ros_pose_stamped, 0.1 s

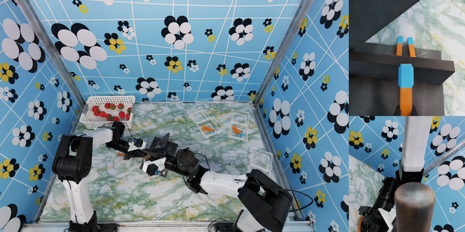R 250 80 249, 39 92 1, 60 -26 76, 15. L 330 117 66, -15 -83 -54, -98 18 -1, 11. Camera -91 -39 909, 62 0 -78, 0 -100 -1
right_pose: {position: {x: 0.2501, y: 0.0800, z: 0.2489}, orientation: {x: -0.370, y: -0.596, z: -0.704, w: 0.112}}
right_gripper: {position: 0.0152}
left_pose: {position: {x: 0.3298, y: 0.1166, z: 0.0658}, orientation: {x: 0.559, y: -0.676, z: 0.311, w: 0.365}}
left_gripper: {position: 0.0106}

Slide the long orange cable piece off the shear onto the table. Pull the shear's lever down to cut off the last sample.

right_pose: {position: {x: 0.3477, y: 0.0376, z: 0.3185}, orientation: {x: -0.497, y: -0.426, z: -0.730, w: 0.195}}
right_gripper: {position: 0.0088}
left_pose: {position: {x: 0.3353, y: 0.1728, z: 0.0455}, orientation: {x: 0.584, y: -0.715, z: 0.237, w: 0.302}}
left_gripper: {position: 0.0057}
